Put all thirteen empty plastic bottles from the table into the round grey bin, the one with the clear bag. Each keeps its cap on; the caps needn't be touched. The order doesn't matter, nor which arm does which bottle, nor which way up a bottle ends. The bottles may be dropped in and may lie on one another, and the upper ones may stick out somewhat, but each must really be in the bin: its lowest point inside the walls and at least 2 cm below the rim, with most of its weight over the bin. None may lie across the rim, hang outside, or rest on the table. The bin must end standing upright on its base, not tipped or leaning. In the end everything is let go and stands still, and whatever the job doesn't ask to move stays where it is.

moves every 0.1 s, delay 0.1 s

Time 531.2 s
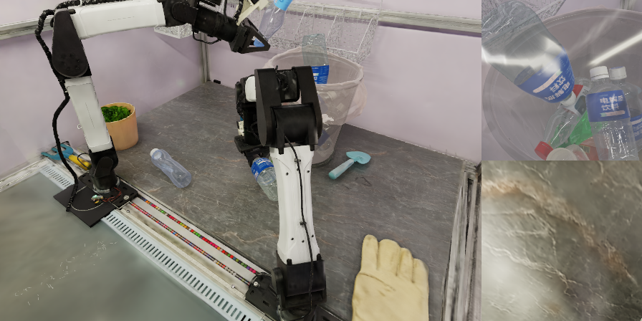C539 R509636412504599510594493534027 L519559444590538523519514403029

R505455477513493496490 L542489506499490479490
R505455478514492494490 L537494506499491481490
R506455484516491493490 L533495504500492482490
R507459488515492493490 L525492503500493483490
R510456489515493493490 L520489502501494484490
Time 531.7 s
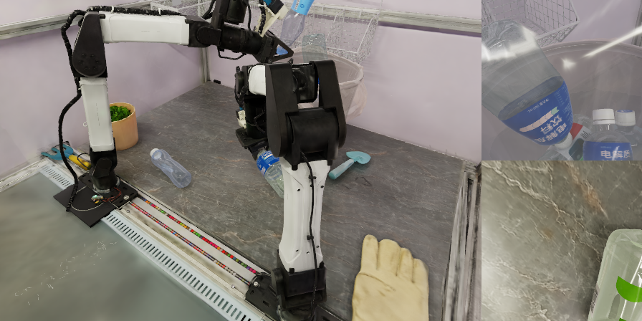C539 R512621402508597522590484539027 L535565445591528530530506405029

R512454490515494493490 L517487501502495485490
R513456489514495493490 L514487500502496487490
R514454489514495493490 L510487499502497489490
R516454488514496493490 L506487498503498491490
R516457489512496493490 L503486498503499492490
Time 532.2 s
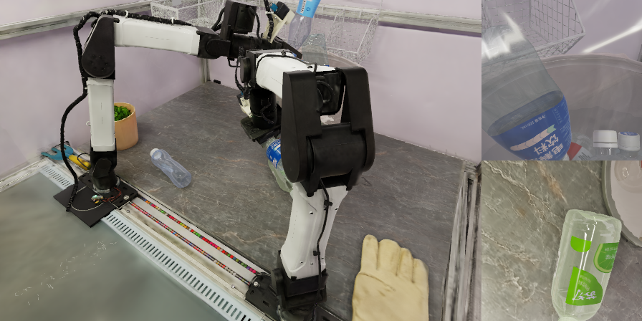C539 R517606398513592537586471542027 L540566446591522534535502406029

R518456489512497493490 L503486498503500492490
R519455491512498493490 L503488497503500493490
R520455493512499494490 L503488497503500493490
R522450495514499494490 L502489497503500494540
R523445497516499494490 L502489498502500495540
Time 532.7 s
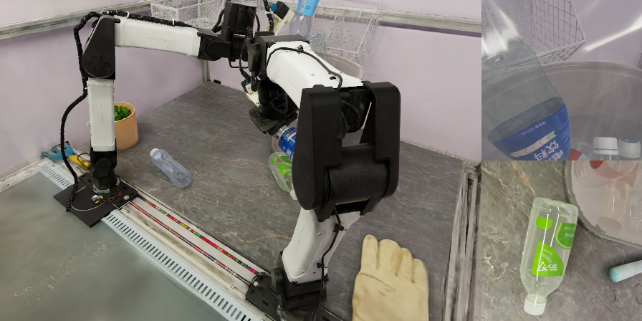C539 R522594393518586547581460542027 L540565446592519535535501406032

R522445498516499495490 L501490499502500496540
R523444501516499495490 L491490497501500498526
R523444503516499495490 L482490494501500499522
R522447503515499495490 L476490492500500500510
R521448505516499495490 L467477487500500502500
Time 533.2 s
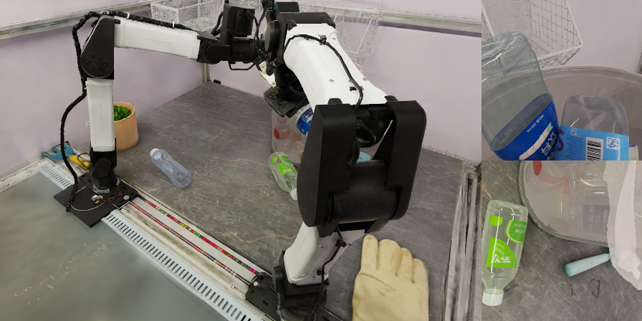C539 R531579393522579558579450537027 L539565445592516535535501406091

R522447507516498495490 L460467484499500504500
R522447510517498496490 L456469482498501508500
R522445515518498496490 L456478480496501513500
R522445519518497496490 L459487481494501517500
R519449522517497497490 L465491482494501518500
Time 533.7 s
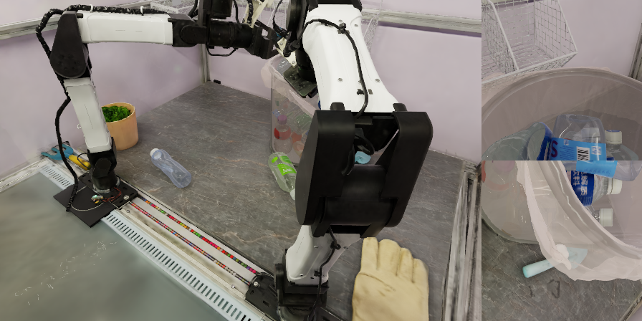C539 R541566395527570565576442531027 L527554440592520534535502406091

R518453524517496497490 L465491483494501518500
R515458523516496497490 L465493484494501518500
R513459522516496498490 L466494485495501517500
R510460520515497498490 L469496487495501515500
R506464516514497498490 L474499489496501512500
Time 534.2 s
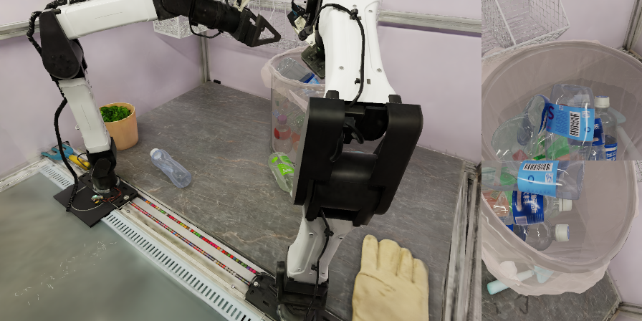C539 R549557401528564572574438526027 L518549435588536532533502406091

R504466513513498498490 L476500490496501511500
R504468512513498498490 L478499490497501509500
R505467512513499499490 L479495490497501508500
R506468512513499499490 L481495491497501507500
R506468512513499498490 L481495492497500507500
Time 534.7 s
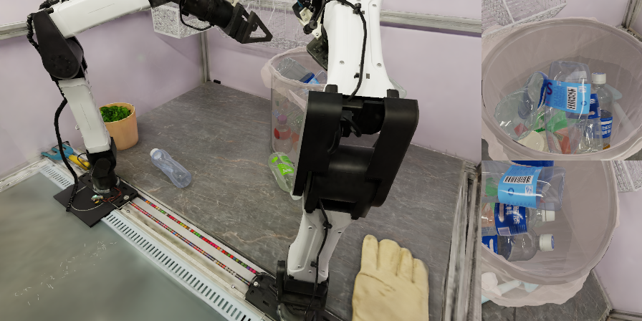C539 R552554404528561574573436525027 L513548432585544530532503405091

R505468511513499498490 L482497492497500508500
R505469511513499498490 L484500492497501508500
R503469509512499498490 L487502494497500507500
R502471508512499499490 L490507497498500507500
R501472507511499499490 L493509497498500506500
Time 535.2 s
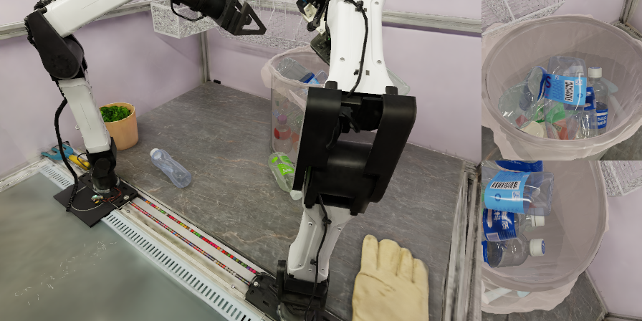C539 R553552405528559576572435523027 L509545430583547529532502405091

R501473506511499499490 L494507498498500505500
R501474505511499499490 L494505498498500504500
R500474505511499499490 L494504498498500504500
R500476504510499499490 L495503498499500503500
R500480502508500499490 L496502499
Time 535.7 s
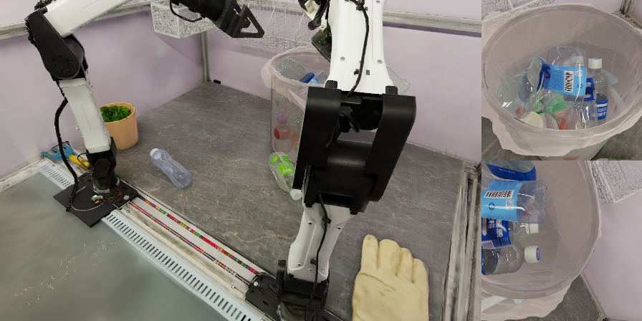C539 R554550407528556578572434521027 L508546430582550529532502405091

R500487500505500499490 L498502499
R500493498
R500496497
R499497497
R499498497
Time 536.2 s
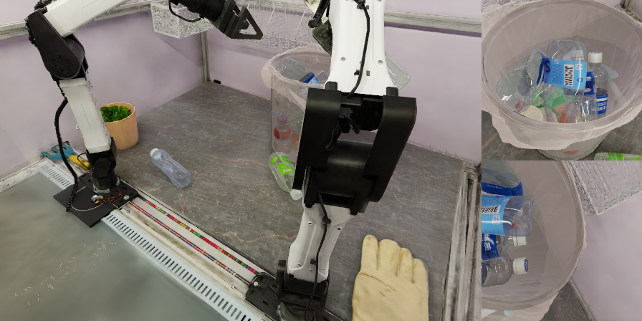C539 R554546408528551581572433518027 L508547430581552528532502405091

hold
L500498500
R500502500
R500502500
R500502501
R500502500
R500502500
R500502501
R500502500
R500502500
R500502500
R500502500
R504491508502500498490 L494504499502502503500
R508480516505499496490 L489509497503504506500
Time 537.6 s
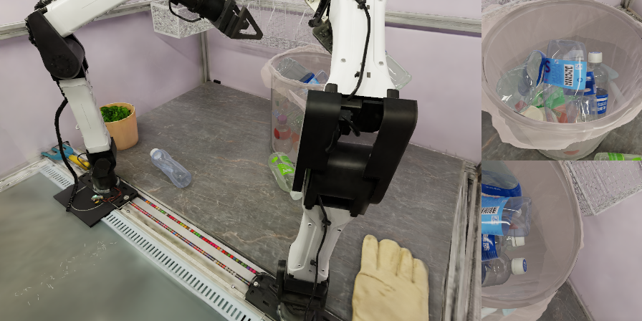C539 R553545407528550582572432517027 L508547430581552528532502405091

R513471525508498495490 L483515496505507509500
R516471529509498494490 L478520494506509511500
R516471532510498494490 L475525492506510513500
R511479525507498495490 L480523494504508511500
R511477527509498496490 L481525494504509512500
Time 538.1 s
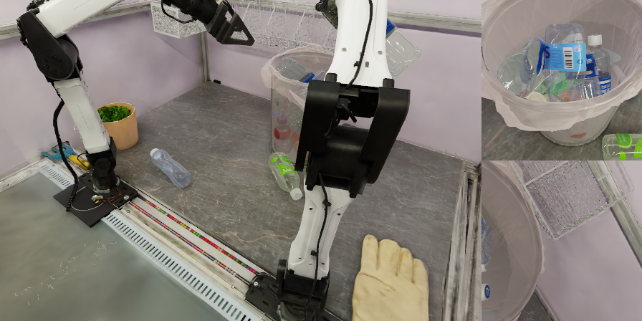C539 R558533415530540587568427510027 L503549428579555527525510404091

R513475529511498496490 L480527494504510513500
R516470534513499496490 L477531493504511515500
R513478529511499497490 L480526494503509513500
R512480532513499500490 L477528492504511513500
R514481534515500502490 L474530491504512515500
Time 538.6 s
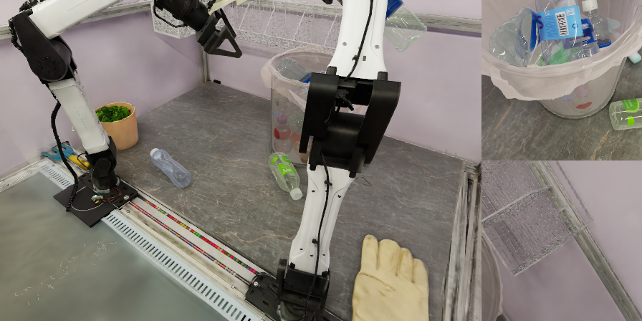C539 R563524424531527591565424500026 L497555427574562524515519403091

R515478536517500504490 L473532491504512515500
R516484540519501509490 L470534490504514517500
R515490540520501514490 L466539489504516519500
R513496539520501518490 L462543487504518521500
R512500537520501521490 L460545486504519522500
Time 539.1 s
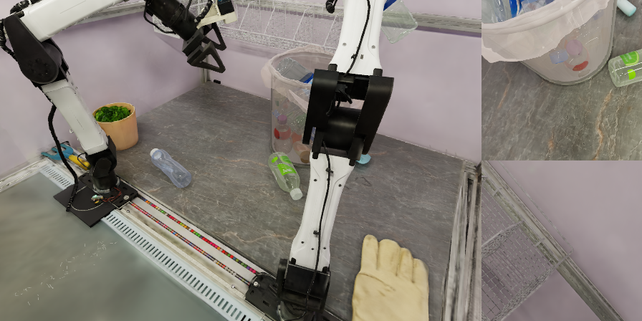C539 R568519437530512595572432486026 L487564425567572520499527404091

R510506533520501523490 L459545484503520522500
R509513532518500525490 L458544484502521522500
R508519531517500526490 L457544484501521523500
R506514527519499526490 L457545484500521523500
R506516526519499525490 L456545483499521523500
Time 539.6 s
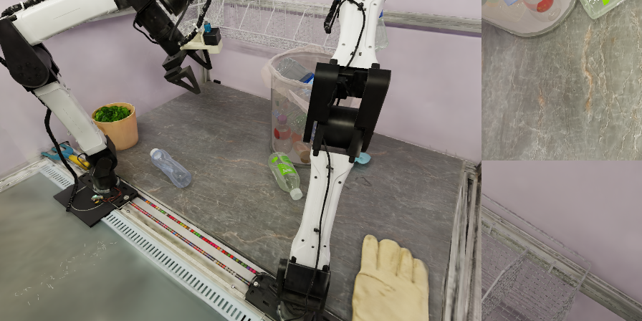C539 R571524448530503595587458474026 L474576421553584513473531409091

R505518525518499525490 L455545482498521523500
R503509518514499518490 L465534484497516518500
R502507516513499515490 L464533484496515517500
R503510515511499514490 L462535484496516518500
R502514514508499511490 L465532486495513517500
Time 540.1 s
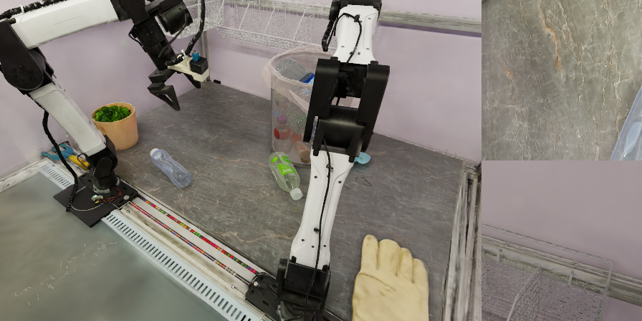C539 R572528453531495595594486469026 L463587419538592507451526417091

R502517514505499509490 L463534485495514517500
R502517513504499508490 L461536485496514518500
R502517512503499507490 L462535485496513517500
R501516511502499505490 L461536485497512516500
R501515510501499503490 L461538485498512515500
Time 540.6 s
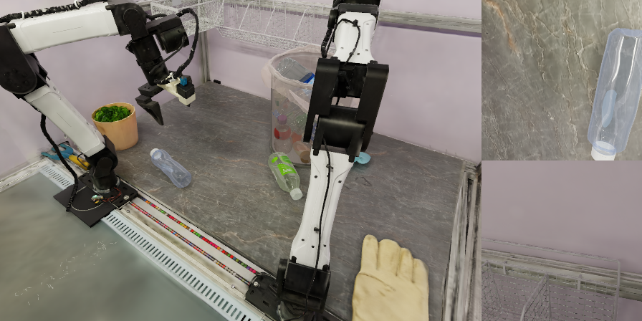C539 R573530455531492595595498469026 L453598415525597502435518426091

R501515510 L460541485498512515500
R501515509 L468544488499509511500
R501516509 L477547490499507508500
R501515508 L484536492499505506500
R500510506499500500540 L490522494498504505500
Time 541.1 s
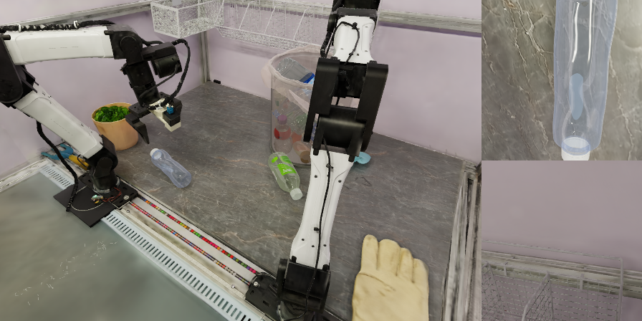C539 R573532456531491595595500469026 L443612412515599502427512433091

R499502502500500500540 L493510496498502504500
R499496499501500499540 L490509495497502505500
R498496499501499500529 L488509493496502507500
R498498499500499500523 L486510493496501507500
R498498499500500500510 L487509493496501507500
